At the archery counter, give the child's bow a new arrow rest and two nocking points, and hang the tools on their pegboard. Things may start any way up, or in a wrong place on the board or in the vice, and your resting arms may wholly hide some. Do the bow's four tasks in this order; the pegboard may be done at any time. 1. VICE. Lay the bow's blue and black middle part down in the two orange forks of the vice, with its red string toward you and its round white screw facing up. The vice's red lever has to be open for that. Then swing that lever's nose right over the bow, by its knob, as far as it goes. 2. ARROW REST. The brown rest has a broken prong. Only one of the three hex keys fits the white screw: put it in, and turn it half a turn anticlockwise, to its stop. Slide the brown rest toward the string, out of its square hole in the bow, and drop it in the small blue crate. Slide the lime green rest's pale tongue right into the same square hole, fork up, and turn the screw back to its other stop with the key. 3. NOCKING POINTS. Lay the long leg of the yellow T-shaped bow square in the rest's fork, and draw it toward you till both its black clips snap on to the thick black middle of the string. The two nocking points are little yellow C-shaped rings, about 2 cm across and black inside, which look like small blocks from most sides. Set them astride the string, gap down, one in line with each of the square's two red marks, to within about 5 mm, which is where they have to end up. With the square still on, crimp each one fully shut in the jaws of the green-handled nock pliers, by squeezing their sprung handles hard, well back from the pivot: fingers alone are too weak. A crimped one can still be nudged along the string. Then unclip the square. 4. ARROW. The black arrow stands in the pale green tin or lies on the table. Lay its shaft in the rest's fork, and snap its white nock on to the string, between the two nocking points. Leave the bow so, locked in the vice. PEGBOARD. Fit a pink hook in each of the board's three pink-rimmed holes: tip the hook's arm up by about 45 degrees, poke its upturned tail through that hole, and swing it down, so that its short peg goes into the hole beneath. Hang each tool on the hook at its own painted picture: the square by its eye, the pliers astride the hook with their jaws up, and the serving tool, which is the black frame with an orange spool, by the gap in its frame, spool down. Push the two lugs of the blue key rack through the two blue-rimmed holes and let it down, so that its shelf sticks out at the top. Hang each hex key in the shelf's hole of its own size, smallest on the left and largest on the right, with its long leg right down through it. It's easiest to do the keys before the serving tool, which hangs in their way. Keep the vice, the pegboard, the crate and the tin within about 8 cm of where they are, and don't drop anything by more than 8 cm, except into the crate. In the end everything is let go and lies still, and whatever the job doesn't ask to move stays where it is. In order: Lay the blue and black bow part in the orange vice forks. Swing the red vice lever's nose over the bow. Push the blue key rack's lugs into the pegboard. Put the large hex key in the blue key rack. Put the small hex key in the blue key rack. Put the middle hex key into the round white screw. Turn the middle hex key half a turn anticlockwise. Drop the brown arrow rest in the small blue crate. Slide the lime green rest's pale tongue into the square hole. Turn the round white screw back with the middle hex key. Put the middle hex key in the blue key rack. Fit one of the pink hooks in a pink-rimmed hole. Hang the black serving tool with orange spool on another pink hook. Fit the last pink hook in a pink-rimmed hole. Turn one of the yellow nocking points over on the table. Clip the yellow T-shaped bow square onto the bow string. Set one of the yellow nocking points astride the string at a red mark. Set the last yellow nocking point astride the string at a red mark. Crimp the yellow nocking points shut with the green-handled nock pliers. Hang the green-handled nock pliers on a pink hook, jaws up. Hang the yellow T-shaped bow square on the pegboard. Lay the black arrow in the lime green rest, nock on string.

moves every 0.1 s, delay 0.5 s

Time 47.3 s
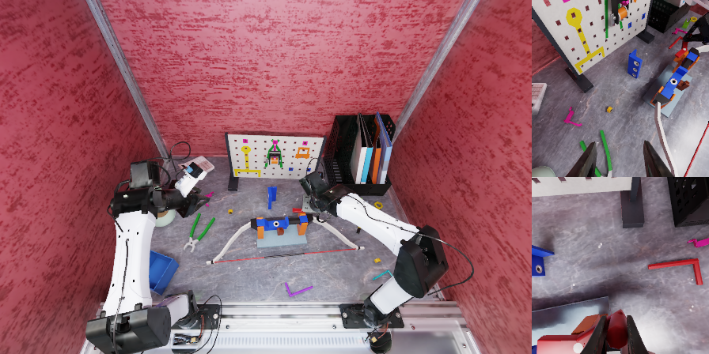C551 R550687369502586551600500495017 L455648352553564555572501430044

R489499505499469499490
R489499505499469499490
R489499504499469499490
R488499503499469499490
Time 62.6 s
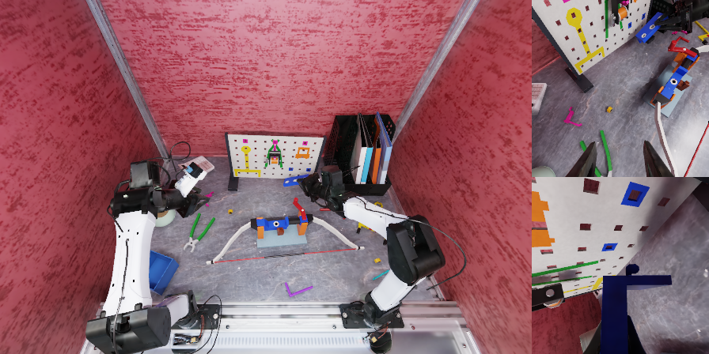C551 R539681394447548570536587467014 L455648352553564555572501430044

R503484501516491513490
R502484500516492512490
R500485498515492510490
R499485496515492509490
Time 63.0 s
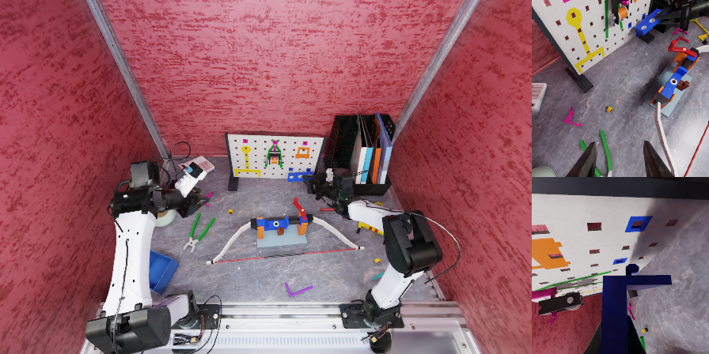C551 R544681398437533571521595475014 L455648352553564555572501430044

R497486496514493509490
R496489495513493509490
R495492495512494509490
R494493494511494508490
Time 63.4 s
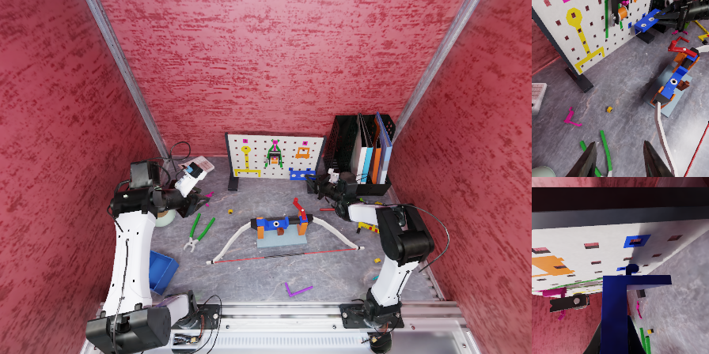C551 R547683401431520570512598484014 L455648352553564555572501430044

R496491495510495506490
R498489495509496505490
R499487497508497504490
R500488498508498503490
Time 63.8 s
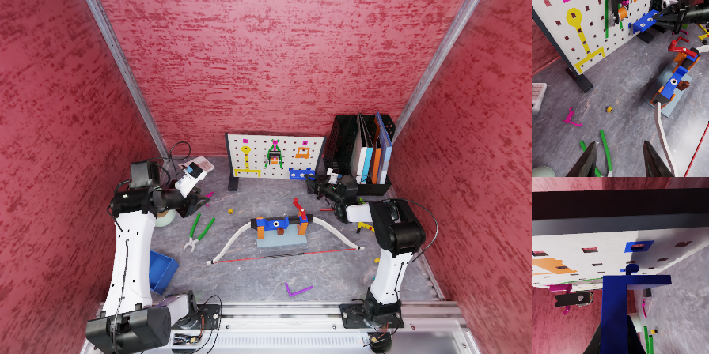C551 R546684402427510568506599491014 L455648352553564555572501430044

R501491499507498502490
R501491500507498502490
R501491501507498502490
R500490501507499502490
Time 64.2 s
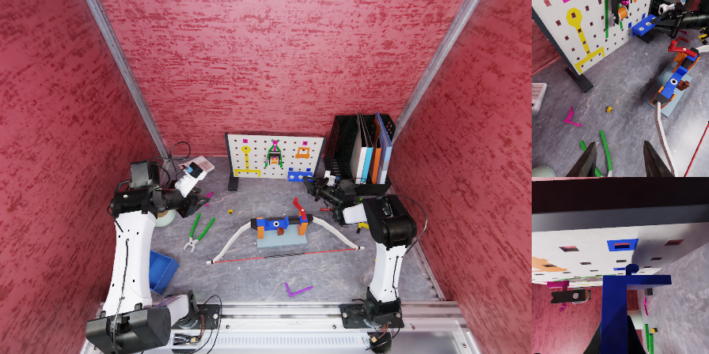C551 R545688402425505566502600494014 L455648352553564555572501430044

R500487500507499502490
R500485499507498502490
R500483498507498502490
R500483498507498502490
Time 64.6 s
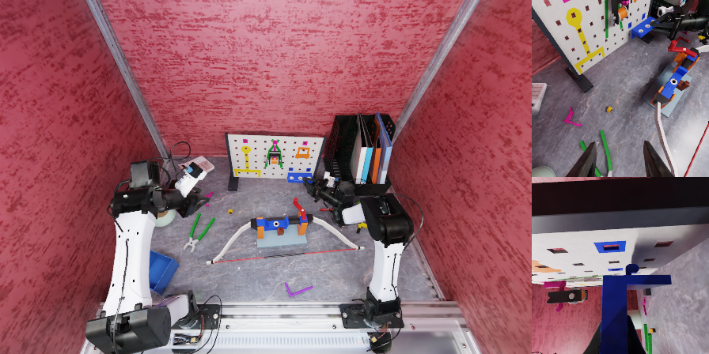C551 R545690403425505566501600494014 L455648352553564555572501430044

R500484498506499502490
R500484498506499502490
R500486498505499502490
R500489498504499501490
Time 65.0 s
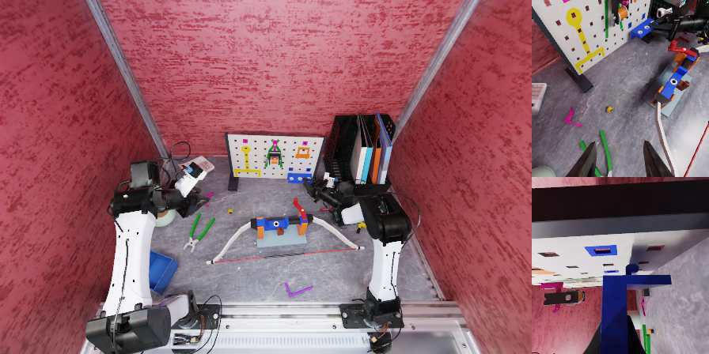C551 R545691403425504566501600495014 L455648352553564555572501430044

R500492499503499501490
R500495499
R500497499
hold
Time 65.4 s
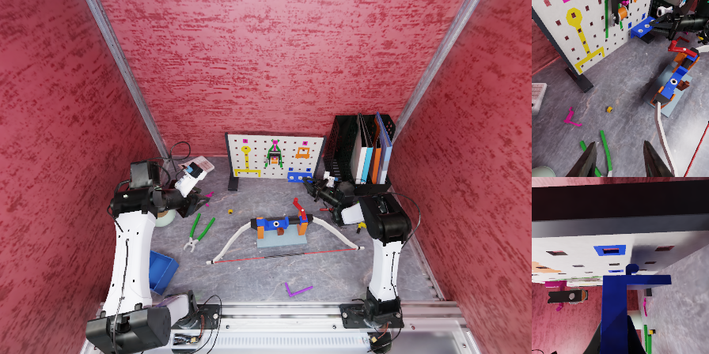C551 R545690403424502565500600497014 L455648352553564555572501430044

hold
hold
R500499501
R500499503
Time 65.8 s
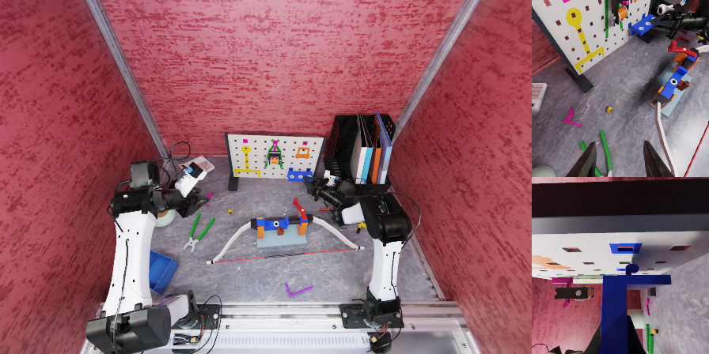C551 R545688403424499565499600500014 L455648352553564555572501430044

R500498504
R500498505
R501499505
R501500505
R501502505
R500502506
R499504504
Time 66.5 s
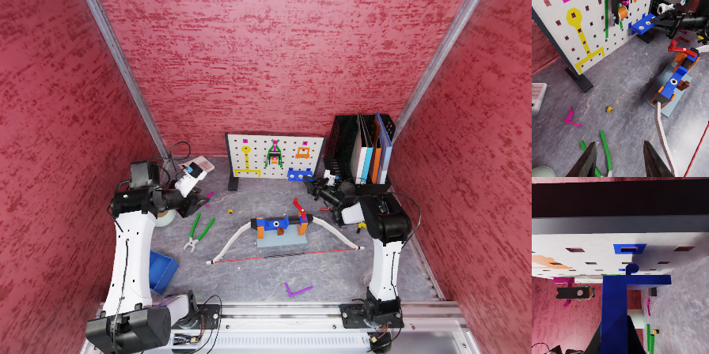C551 R545687403424498564499600501014 L455648352553564555572501430044

R500505503
R500507502
R500507502
R500507502
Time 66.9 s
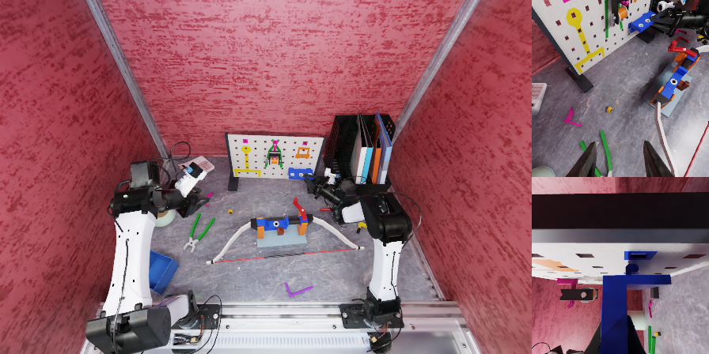C551 R546685404424497565499600503014 L455648352553564555572501430044

R499506502
R500505501
R500504501
R500504500
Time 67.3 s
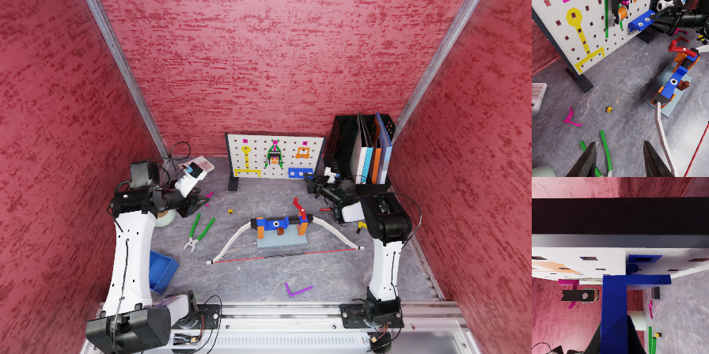C551 R545685405424497565499600503014 L455648352553564555572501430044

R500503500
R500502500
R500502500
R500502500
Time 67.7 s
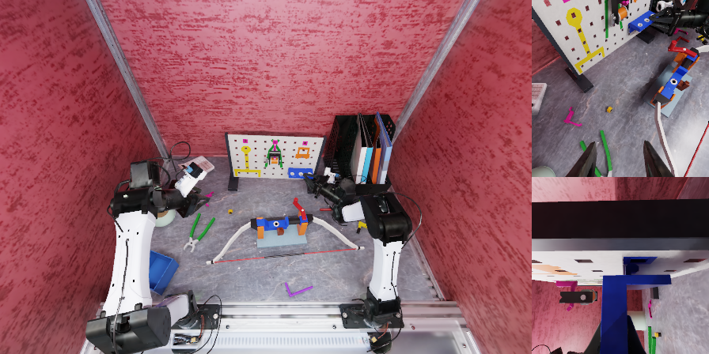C551 R545686405424498565499600501014 L455648352553564555572501430044

hold
hold
hold
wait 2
R500500501
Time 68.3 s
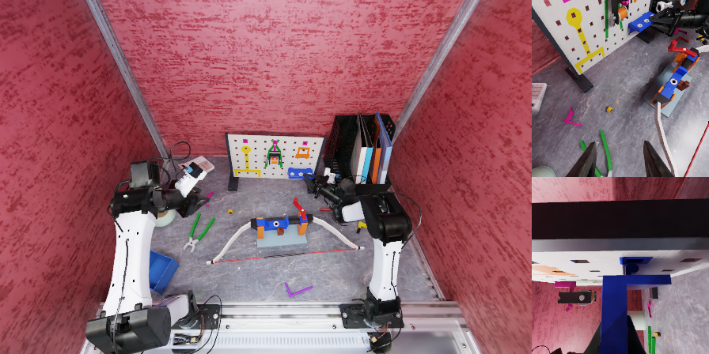C551 R545686405424499565499600500014 L455648352553564555572501430044

R500500502
R500499503
R500499504
R500499504
R500501504
R501501505
R502500506
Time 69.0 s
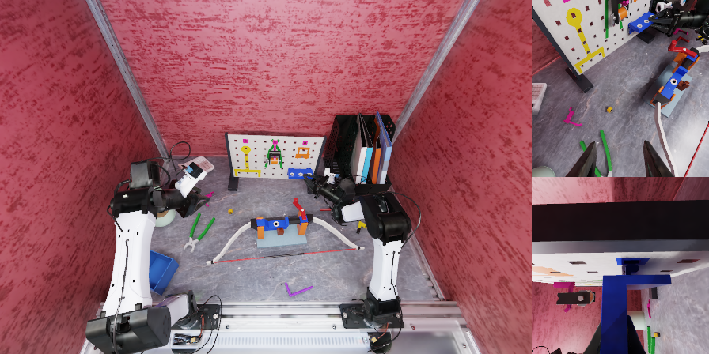C551 R545686406424499565499600500014 L455648352553564555572501430044

R503500507
R503500508500503500490
R503499510500504500490
R504499511500504500490
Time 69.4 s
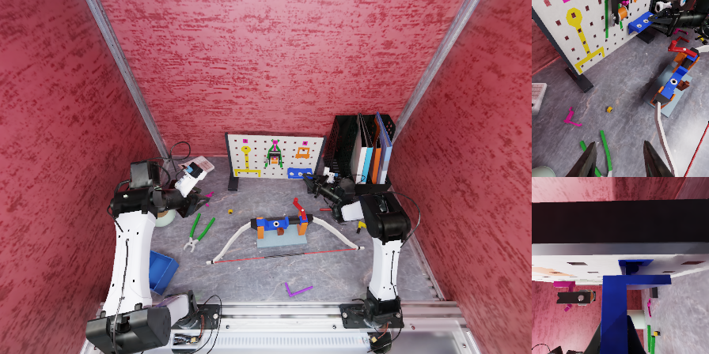C551 R545686406422499563499600501014 L455648352553564555572501430044

R504499511500504500490
R504499511500505500490
R505498511500505500490
R505498511500506500490
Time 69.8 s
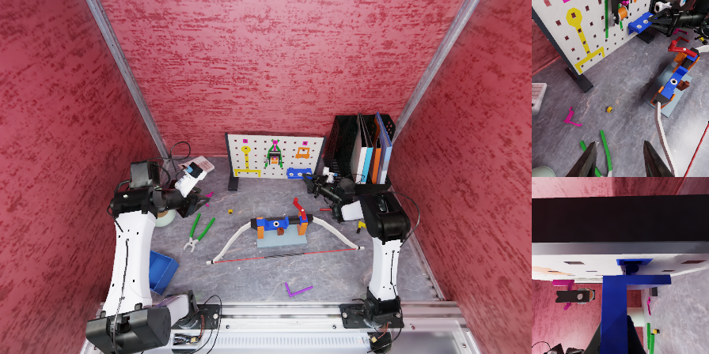C551 R544687406421499562499600501014 L455648352553564555572501430044

R505498511500506500490
R506498511500506500490
R506498511500506500490
R505498511500506500490
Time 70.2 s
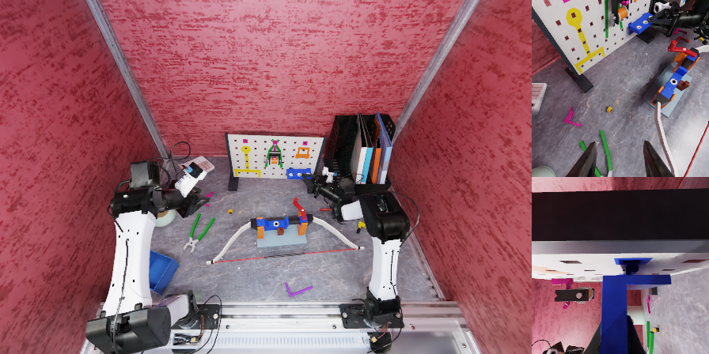C551 R544687406421499561499600501014 L455648352553564555572501430044

R505498511500506500490
R506498511500506500490
R505498511500506500490
R506498511500506500490
R506498511500506500490
R505498509500506500490
R504498507500506500490
R504498505500506500490
R504499504500506500490
R504499502500506500490
R504499500500506500490
R505499499500507501490
R505499497500507500490
R505498495500506500490
R504496493501504500490
R502493493
R500491492
R499490492
R498489492
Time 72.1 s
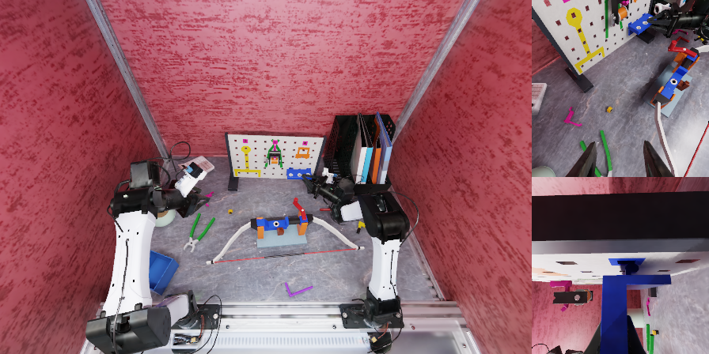C551 R545688406423499563499600500014 L455648352553564555572501430044

R498489492
R498489492
R499488493503500501490
R499487496504500501490
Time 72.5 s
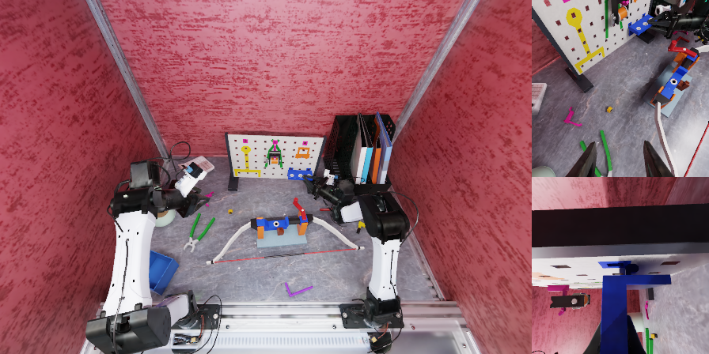C551 R546689406425501566499600498014 L455648352553564555572501430044

R500490498503500501490
R499496499
hold
R499503499
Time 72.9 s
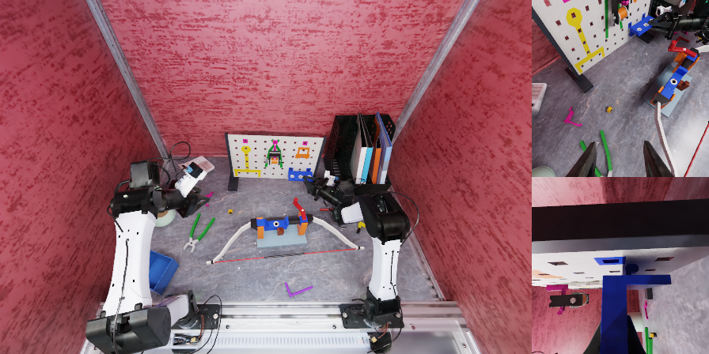C551 R546690405425501566499600498014 L455648352553564555572501430044

R499503500
R499502500
hold
hold
